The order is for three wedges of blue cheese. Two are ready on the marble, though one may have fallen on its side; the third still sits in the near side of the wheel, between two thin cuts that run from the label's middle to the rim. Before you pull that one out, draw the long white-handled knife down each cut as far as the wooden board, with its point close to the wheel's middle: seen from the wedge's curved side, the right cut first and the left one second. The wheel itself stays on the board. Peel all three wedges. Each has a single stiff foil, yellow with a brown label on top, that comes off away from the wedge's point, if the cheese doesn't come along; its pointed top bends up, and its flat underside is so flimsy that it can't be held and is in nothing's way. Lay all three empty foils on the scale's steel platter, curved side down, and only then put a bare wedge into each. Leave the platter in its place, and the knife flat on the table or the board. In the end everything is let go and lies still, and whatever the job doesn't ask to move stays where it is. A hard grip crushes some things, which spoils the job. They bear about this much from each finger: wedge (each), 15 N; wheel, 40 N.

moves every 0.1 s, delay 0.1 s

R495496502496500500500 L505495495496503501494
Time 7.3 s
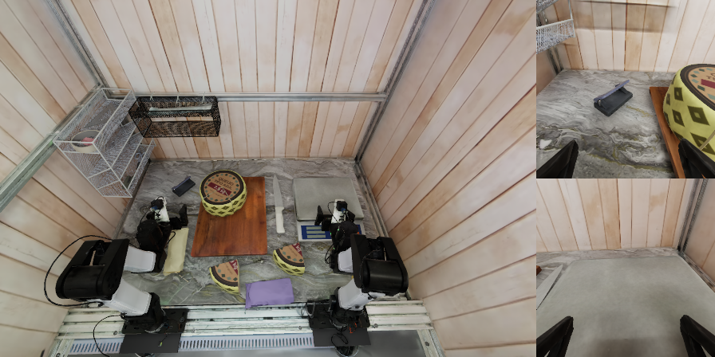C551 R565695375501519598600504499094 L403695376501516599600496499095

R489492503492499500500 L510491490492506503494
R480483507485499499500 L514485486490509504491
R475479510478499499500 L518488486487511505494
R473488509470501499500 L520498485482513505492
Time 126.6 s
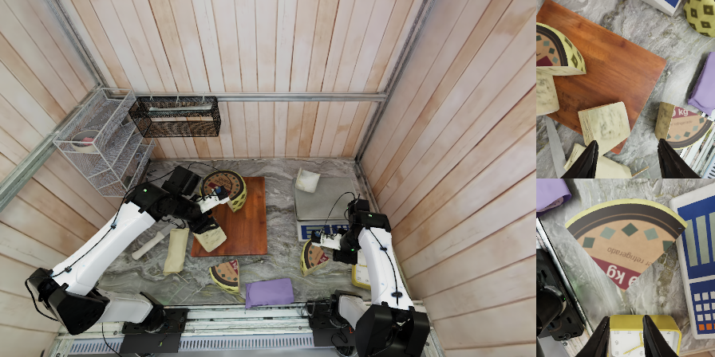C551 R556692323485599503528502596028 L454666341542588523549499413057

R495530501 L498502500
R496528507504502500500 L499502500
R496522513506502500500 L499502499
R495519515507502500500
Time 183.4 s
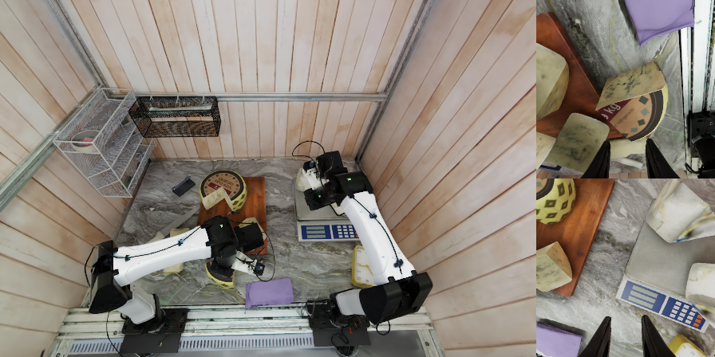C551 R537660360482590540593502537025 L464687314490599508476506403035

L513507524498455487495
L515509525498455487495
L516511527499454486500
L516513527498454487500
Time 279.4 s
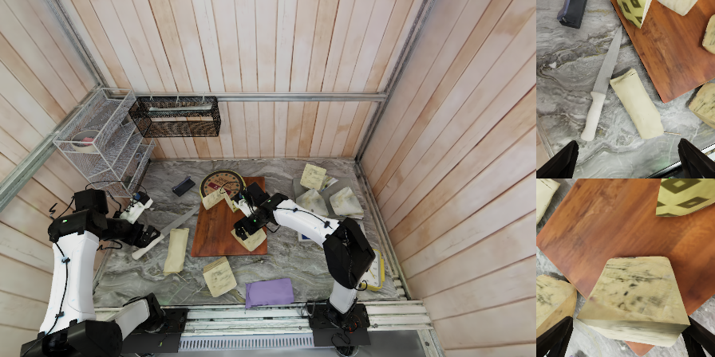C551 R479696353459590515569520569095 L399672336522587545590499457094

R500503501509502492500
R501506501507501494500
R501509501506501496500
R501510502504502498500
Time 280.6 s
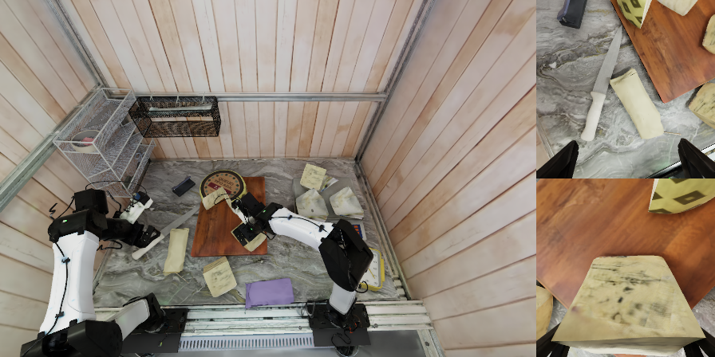C551 R479702353467591527571505570091 L399672336522587545590499457094

R500505501
R500505501
R500505501
R500505501
R500505500
R500503500
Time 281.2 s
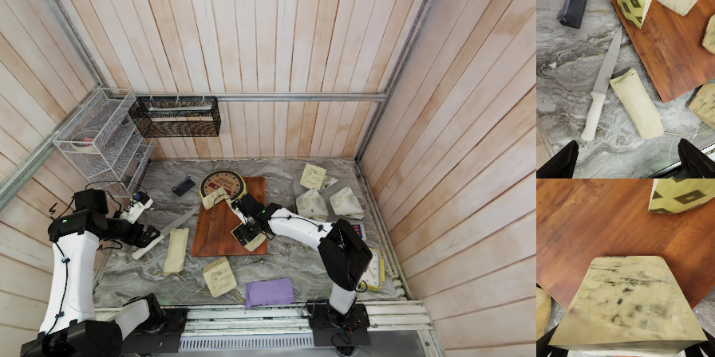C551 R479702353468591527571504570090 L399672336522587545590499457094

hold
R500501499500501500495
R500500500500501500495
hold
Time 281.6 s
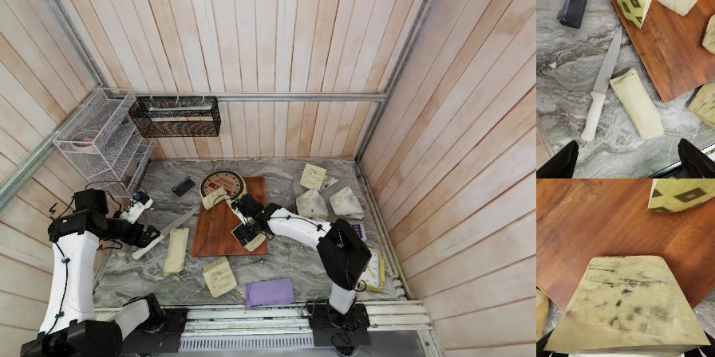C551 R479703353469591527571503570088 L399672336522587545590499457094

hold
hold
hold
hold
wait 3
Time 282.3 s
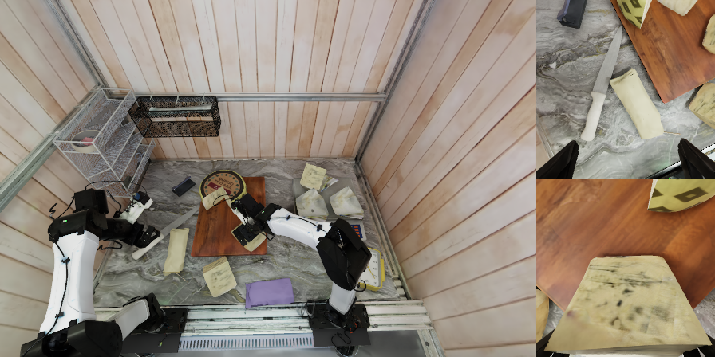C551 R479703353469591527571504570087 L399672336522587545590499457094

hold
R500500500500499500495
R500500500500499500495
R500500500500499500495
R501500500500500500508
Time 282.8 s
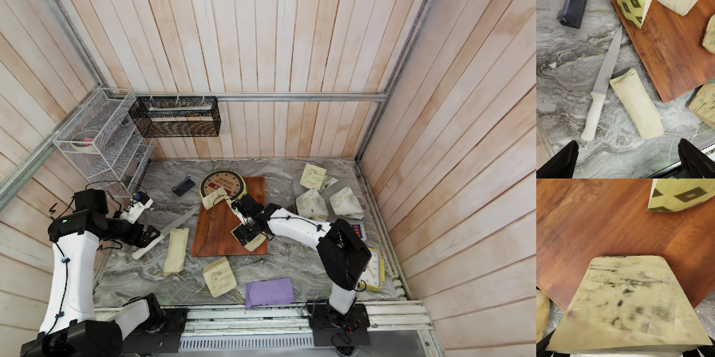C551 R479703353469591527572504570086 L399672336522587545590499457094

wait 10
R501491500
R501482500
R501464500
R501446499
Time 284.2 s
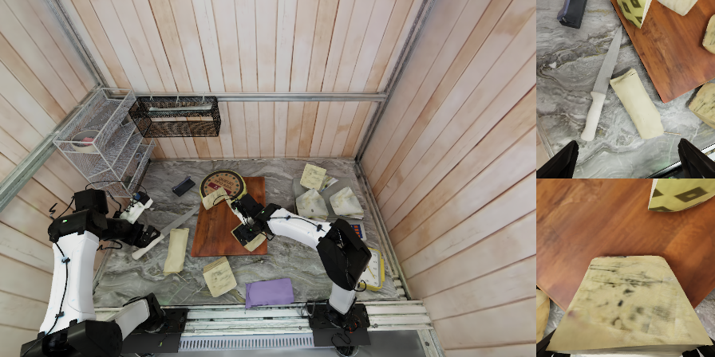C551 R479703353469591526571504570086 L399672336522587545590499457094

R504431503501503502500
R504420510505506505500
R519416518507518507500
R536416522508528507500
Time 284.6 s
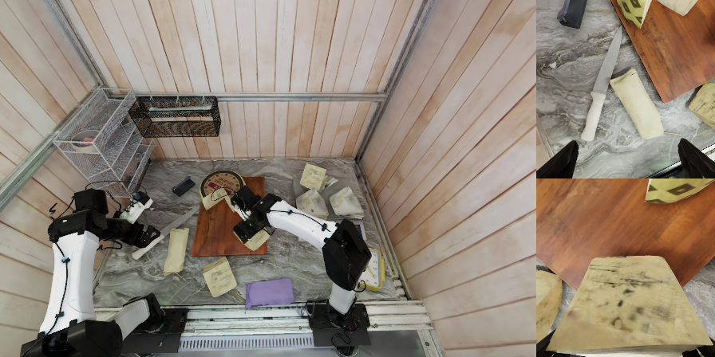C551 R482693351475595521573504568086 L399672336522587545590499457094

R554418525509537506500
R564419528510542504500
R567425528511544504500
R567432527511545503500
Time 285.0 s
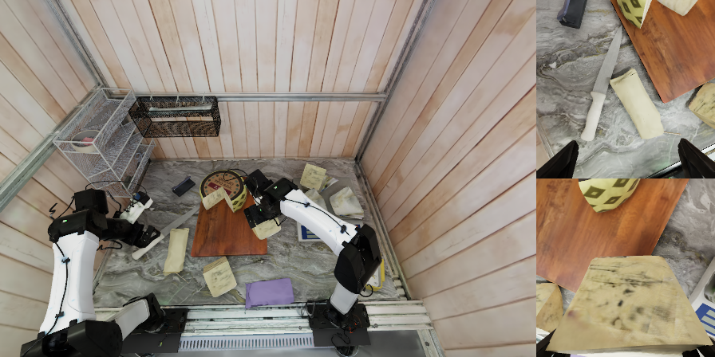C551 R496678356484595527591504541086 L399672336522587545590499457094

R568442525511545503500
R569449524511545502500
R569457523512545501500
R570461523512545500500
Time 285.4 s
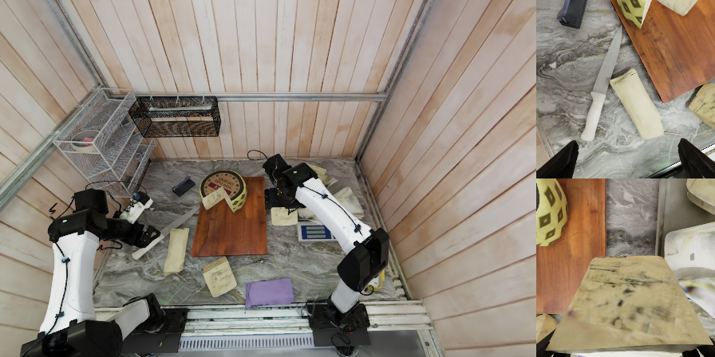C551 R516670362498595530600502499086 L399672336522587545590499457094

R570465523513545499500
R570467524513545498500
R569472525512545497500
R568477525510544496500
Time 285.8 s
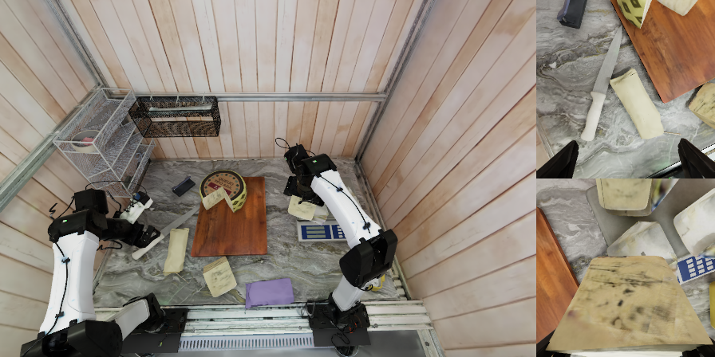C551 R536667367512595529590502457086 L399672336522587545590499457094

R568482524509544494500
R569483522508543493500
R569484519508542492500
R569484517507541492500
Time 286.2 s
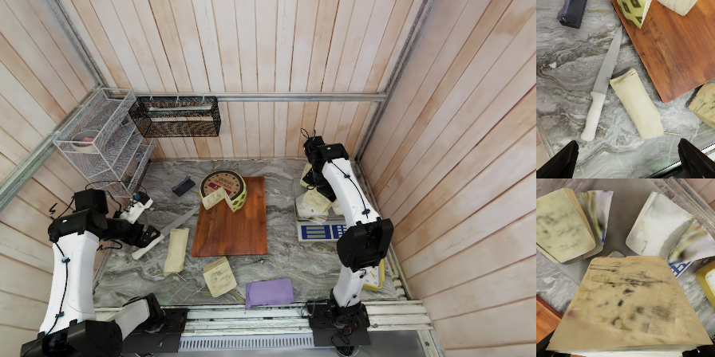C551 R554668373524595520564500423086 L399672336522587545590499457094

R567486515509540491500
R565487513510538491500
R548493506507528490500
R533497502503518490500
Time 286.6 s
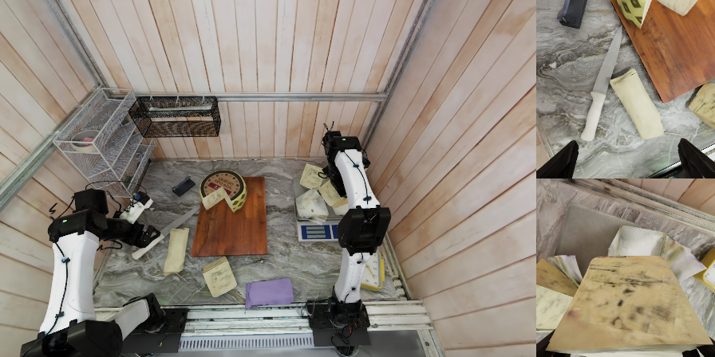C551 R571672379531594511530501405086 L399672336522587545590499457094

R520492499502509491500
R514487499502504491500
R513483498503503491500
R513481498503502491500
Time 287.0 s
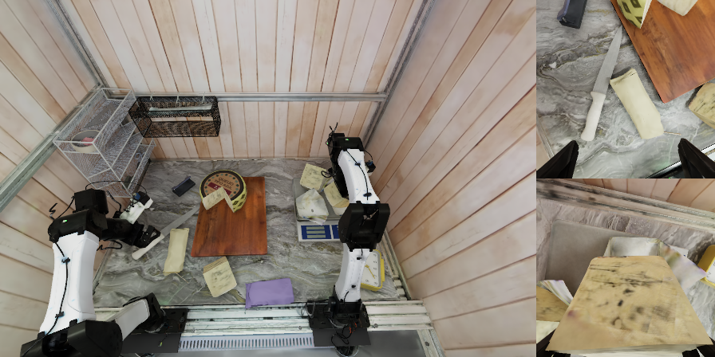C551 R575676379533594506520500402086 L399672336522587545590499457094

R513481498503502491500
R513481498503502491500
R513481498503502491500
R511484499503501492500
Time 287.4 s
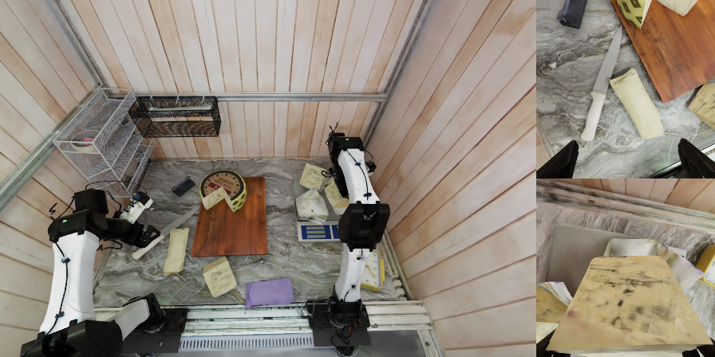C551 R576674379535594507519500402086 L399672336522587545590499457094

R509488498502501494500
R506492498501500496500
R503493499
R502494500
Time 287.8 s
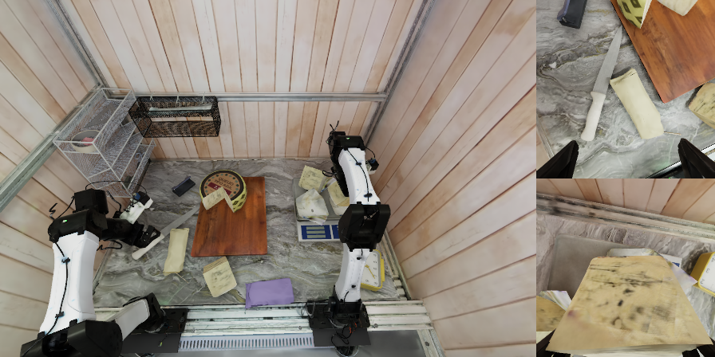C551 R578672379540592507518499402086 L399672336522587545590499457094

R501495500
R500497500
R500498499
R500498499
R500498499
R500498500
hold
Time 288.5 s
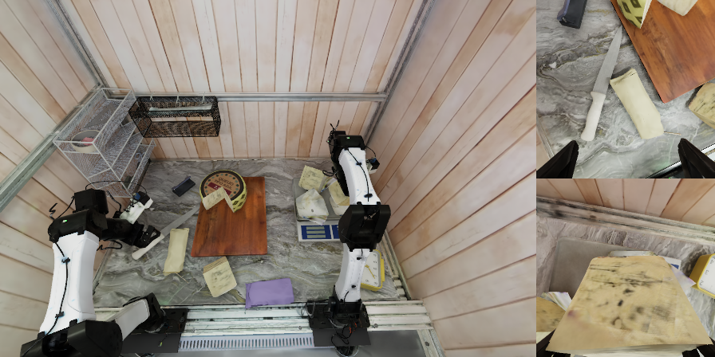C551 R578671379540591507518500402086 L399672336522587545590499457094

hold
hold
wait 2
R504508500
R509515500
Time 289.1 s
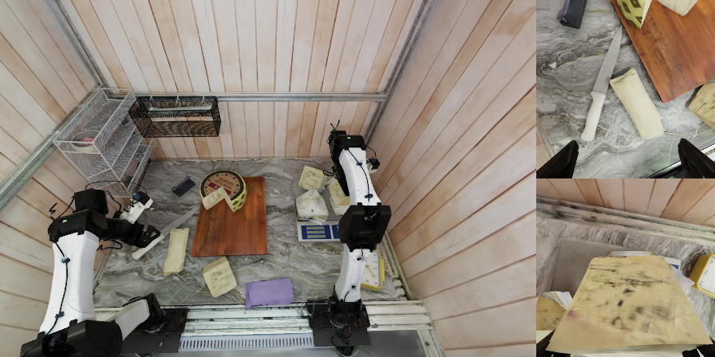C551 R578671379540591508519500402086 L399672336522587545590499457094

R512522500500501500500
R515525503
R512524505
R507522507
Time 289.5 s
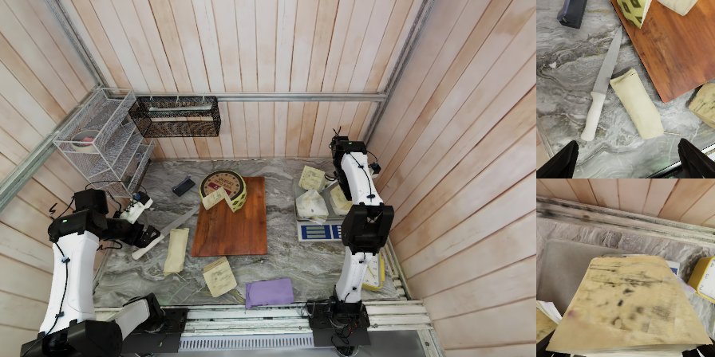C551 R581677377541591506518498402086 L399672336522587545590499457094

R503520507
R501519506
R501519504
R501518504
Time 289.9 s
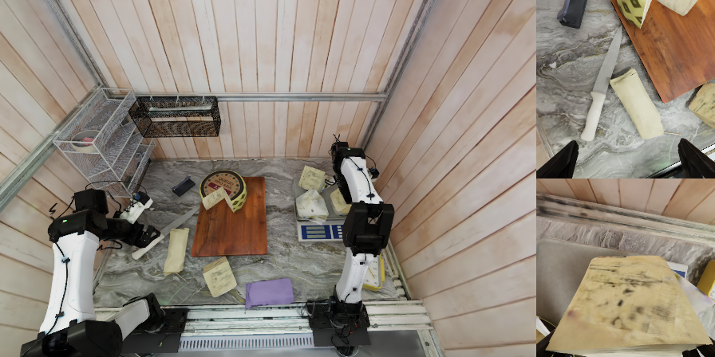C551 R582684378541591506518499402086 L399672336522587545590499457094

R501513503
R501511504
R501510503
R501508502
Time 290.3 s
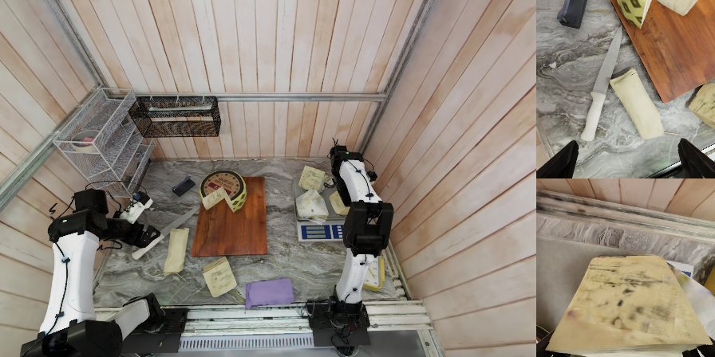C551 R582688378541591507518500402086 L399672336522587545590499457094

R501509501
R501509501
R501508501
R501509500
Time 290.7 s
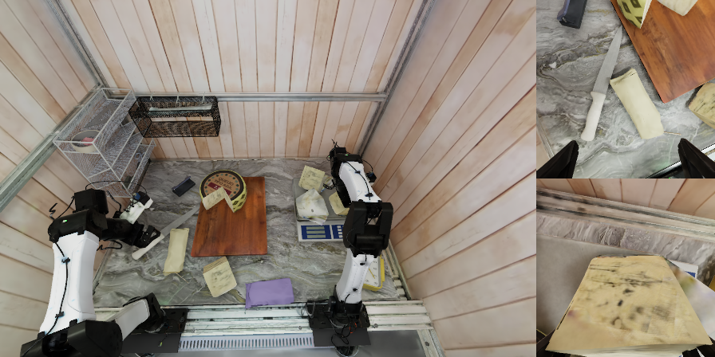C551 R582690379541591508518500402086 L399672336522587545590499457094

R501510500
R501510499
R501509499
R501509498
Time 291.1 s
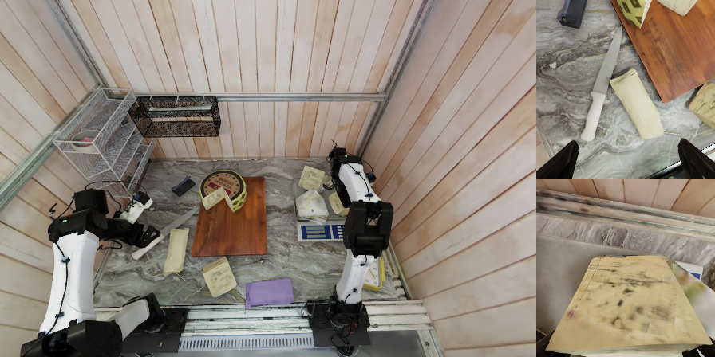C551 R582690380541591510518502402086 L399672336522587545590499457094

R501509497497500501514
R501509497497500501509
R500510496497501502506
R498515496495500503500
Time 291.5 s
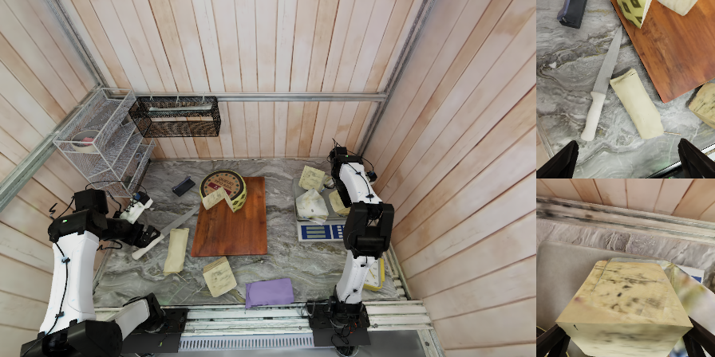C551 R583688380543589512518505402094 L399672336522587545590499457094

R496517496495500504500
R496516496495500504500
R496516496495500504500
R496515496495500503500
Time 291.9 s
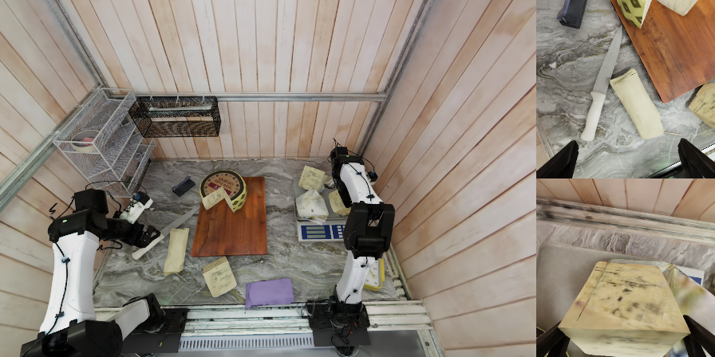C551 R584689380543590512518505402094 L399672336522587545590499457094

R496513496495500502500
R497509496496500502500
R498504496
R499501496
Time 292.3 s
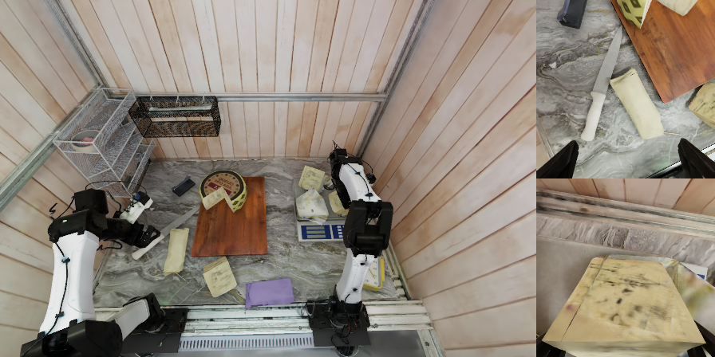C551 R583692380541591510518503402094 L399672336522587545590499457094

R499500496
R500500497
R500500497
R500500497
R500500497
R500500497
R500499497
R500499498
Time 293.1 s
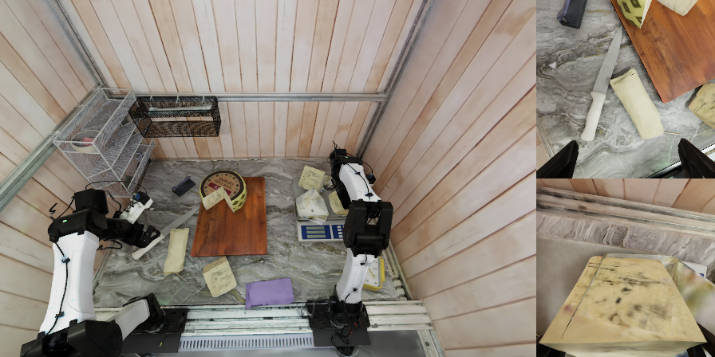C551 R583692380540591509518502402094 L399672336522587545590499457094

hold
hold
hold
R500495500
R499491500
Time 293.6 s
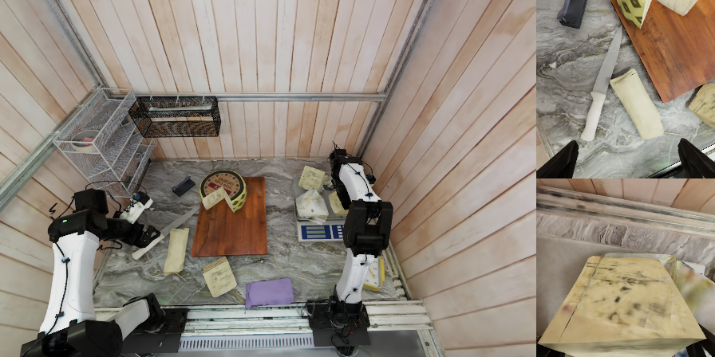C551 R583692379540591508518501402095 L399672336522587545590499457094

R498482500
R497475503
R496468505504500499500
R496466507505500498500
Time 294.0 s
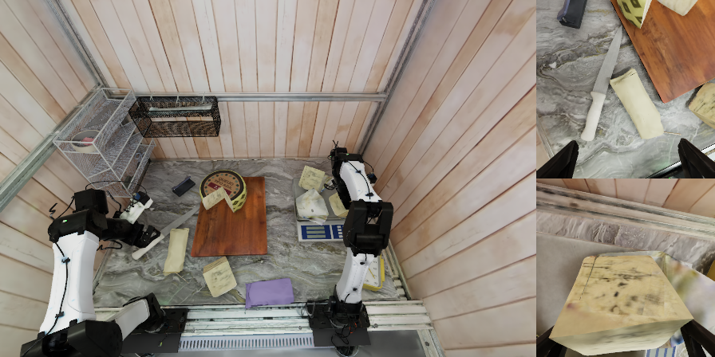C551 R582689377539592504518497402095 L399672336522587545590499457094

R496471508505500498500
R496476509506500498500
R487482507506496499500
R476485506507492500500
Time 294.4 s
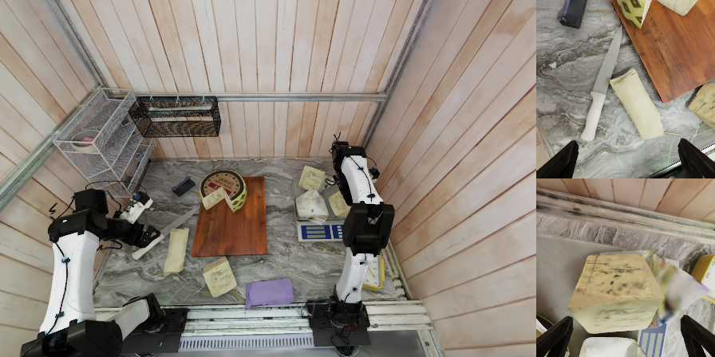C551 R581681375539592502518495402095 L399672336522587545590499457094

R456481502509483502500
R441476496511477504500
R431469493513473506500
R428467494514472508500
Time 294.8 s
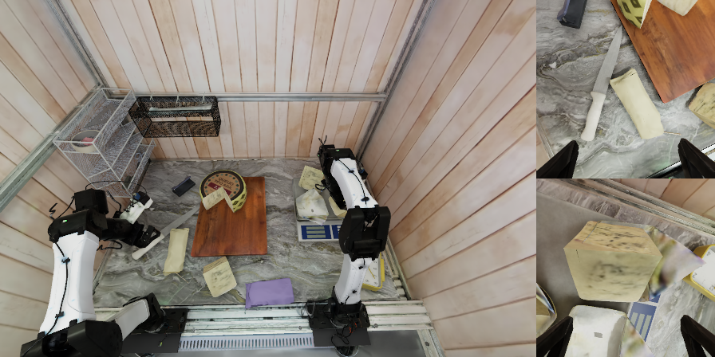C551 R568680371537593505534492406095 L399672336522587545590499457094

R429473492512472508500
R429479489510471509500
R428483486509471509500
R427484485509471510500
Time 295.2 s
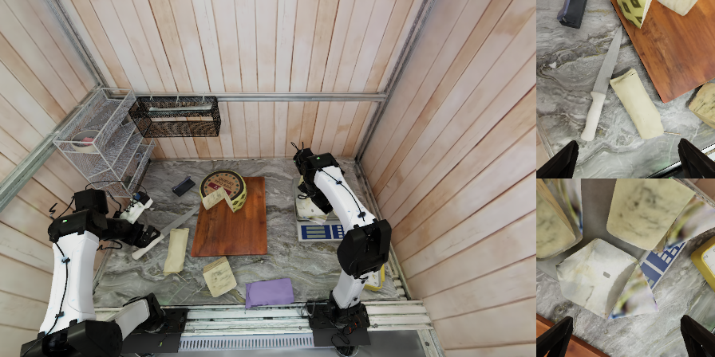C551 R546674364528594517561496421095 L399672336522587545590499457094

R427485483509472511500
R427487481509472512500
R426488480509472512500
R424488481509472514500
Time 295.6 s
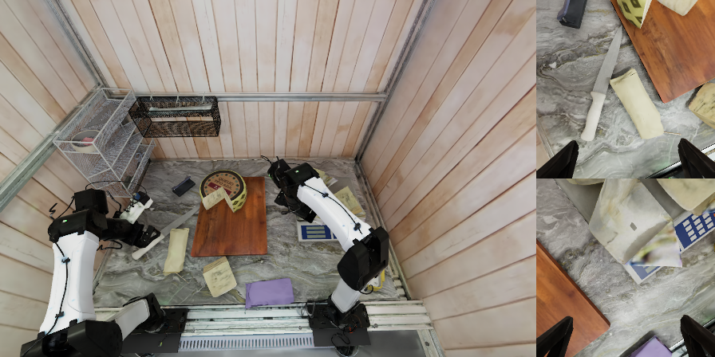C551 R526673354517596523583498444095 L399672336522587545590499457094

R422488481509472515500
R421489481508472515500
R421493479507472516500
R420497479507472516500
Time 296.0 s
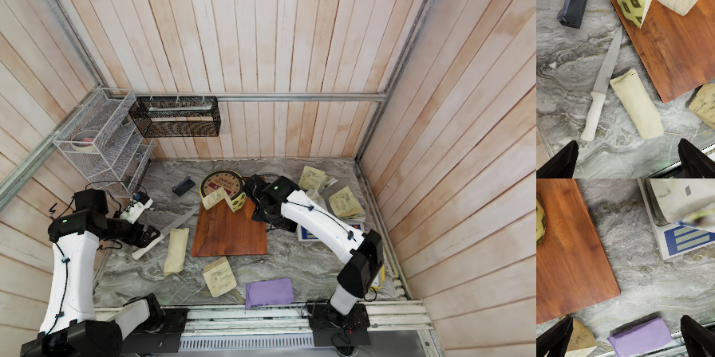C551 R506673343505597525596502471095 L399672336522587545590499457094

R420504478506472516500
R419511476505471516500
R420517474504472516500
R419519473504472517500
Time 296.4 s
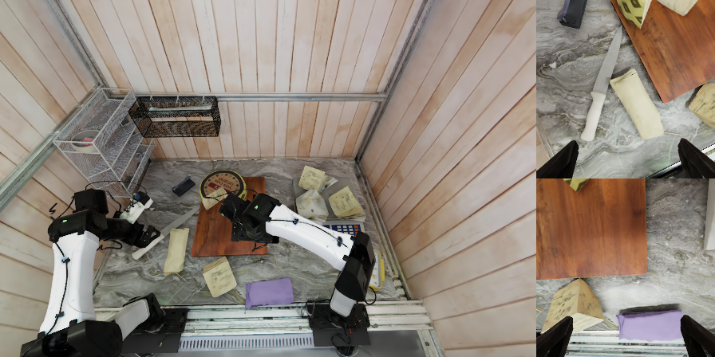C551 R488678332493597523600507500095 L399672336522587545590499457094

R418520472503472517500
R417520470503471518500
R425515475503475518500
R435509480503479518500
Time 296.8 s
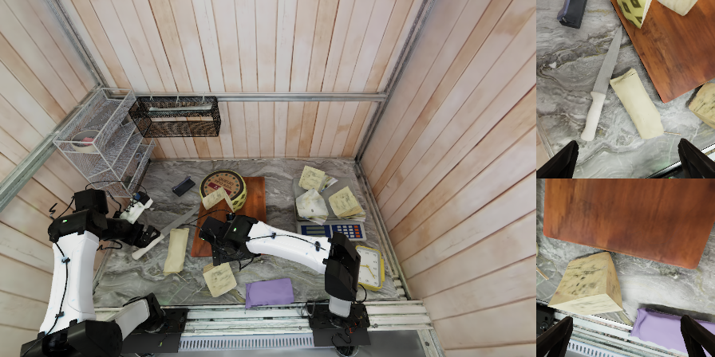C551 R471689321484597517596511527095 L399672336522587545590499457094

R450499491503487517500
R461492499503492516500
R469489502503496514500
R473489502503497513500
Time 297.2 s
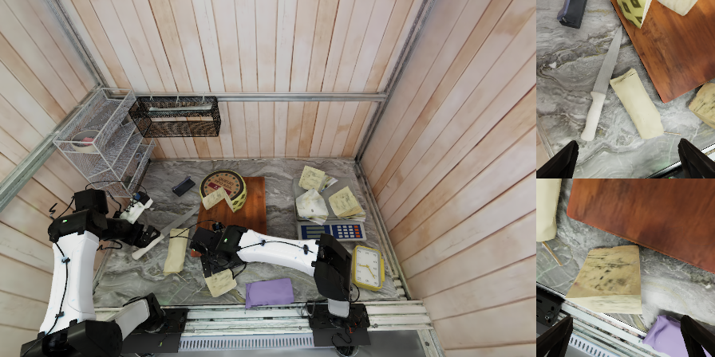C551 R463693317478597514591515538095 L399672336522587545590499457094

R474489502503497513500
R474489502503497512500
R476490502503498511500
R480490502502499510500
